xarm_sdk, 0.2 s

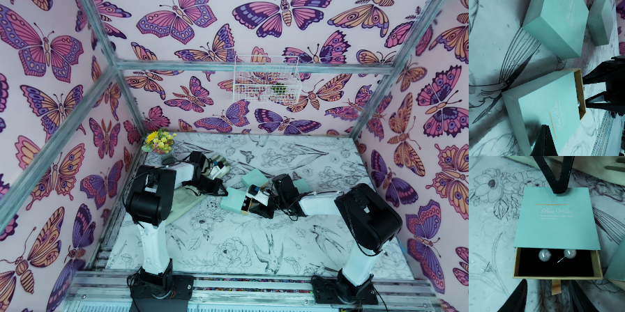R 297 -8 33, 20 72 -66, 96 -27 0, 46. L 342 108 48, -3 -76 -65, -39 -59 71, 0. Camera -120 68 861, 64 1 -77, 2 -100 1
right.set_servo_cartesian([297.1, -7.9, 33.2, -179.6, -48.7, 74.1])
right.set_gripper_position(409)
left.set_servo_cartesian([342.5, 108.5, 48.0, 132.8, -15.9, -16.5])
left.set_gripper_position(0)

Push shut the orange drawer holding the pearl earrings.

right.set_servo_cartesian([308.2, 4.4, 28.1, -179.5, -47.4, 72.8])
left.set_servo_cartesian([340.6, 115.4, 36.4, 135.0, -14.2, -16.5])
